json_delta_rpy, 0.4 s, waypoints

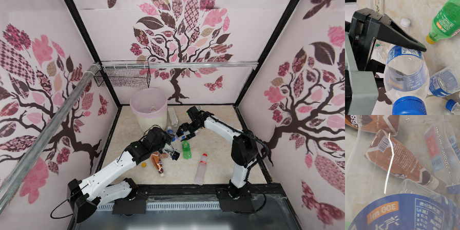R 304 4 163, -10 66 -75, 82 49 31, 55. L 234 66 240, 56 -56 -61, -41 46 -79, 53. Camera -125 54 897, 64 0 -77, -1 -100 -1

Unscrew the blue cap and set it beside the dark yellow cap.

{"right": {"position": {"x": -0.8, "y": 0.1, "z": 0.2}, "rotation": {"roll": 0.1, "pitch": 0.0, "yaw": -0.2}, "grip": 0.50}, "left": {"position": {"x": 8.0, "y": -4.1, "z": -2.0}, "rotation": {"roll": -0.6, "pitch": -0.7, "yaw": 1.1}}}
